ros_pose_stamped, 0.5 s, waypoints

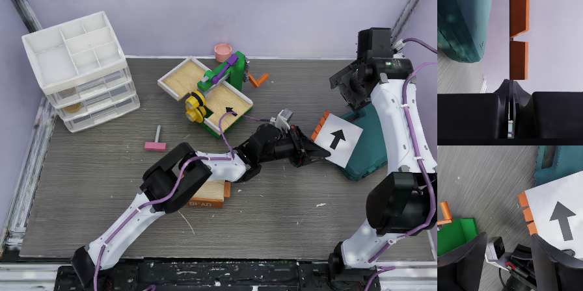R 411 -321 240, 53 -19 -82, -75 -56 -36, 49. L 311 -293 110, 22 -97 -7, 4 -6 100, 3. Camera -153 4 980, 49 -1 -87, -1 -100 0
right_pose: {position: {x: 0.4113, y: -0.3210, z: 0.2397}, orientation: {x: -0.832, y: 0.468, z: -0.293, w: 0.049}}
right_gripper: {position: 0.0495}
left_pose: {position: {x: 0.3109, y: -0.2933, z: 0.1097}, orientation: {x: 0.725, y: 0.091, z: 0.069, w: 0.679}}
left_gripper: {position: 0.0030}

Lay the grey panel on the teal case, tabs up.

right_pose: {position: {x: 0.4133, y: -0.3208, z: 0.2368}, orientation: {x: -0.832, y: 0.469, z: -0.292, w: 0.049}}
left_pose: {position: {x: 0.3061, y: -0.3266, z: 0.0896}, orientation: {x: 0.713, y: -0.014, z: -0.022, w: 0.701}}
left_gripper: {position: 0.0000}
